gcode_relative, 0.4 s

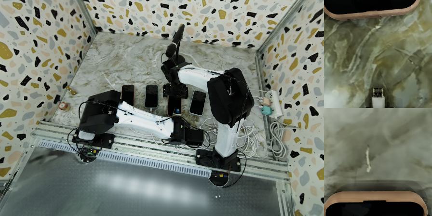R 303 -62 14, 12 0 -99, 10 -100 1, 78. L 100 -83 16, 38 2 -92, 3 -100 -1, 13. Camera -98 -57 701, 42 7 -91, 17 -99 0

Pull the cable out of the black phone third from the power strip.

T1 G91 G1 X-0.8 Y0.5 Z-0.1 A0.2 B0.2 C0.3 S90.0
T2 G91 G1 X-1.4 Y-0.8 Z-0.1 A0.1 B0.1 C-0.3 S29.7
